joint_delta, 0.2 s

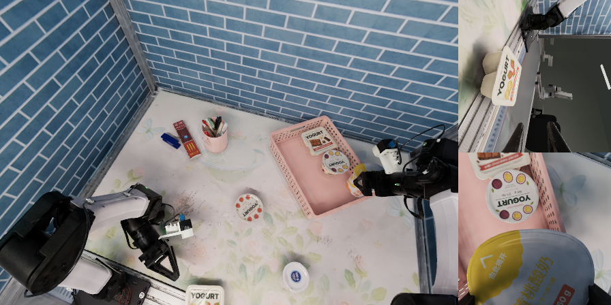R joints -7 125 121 -66 -12 -30, 501 -335 150, 35 16 -92, 40 -92 -1, 86. L joints -10 100 38 -87 69 61, 90 127 119, -47 -86 -18, -9 -16 98, 26. Camera 153 -2 752, 45 15 -88, 32 -95 0

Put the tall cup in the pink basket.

R503489414610496505459 L500500500500500500501
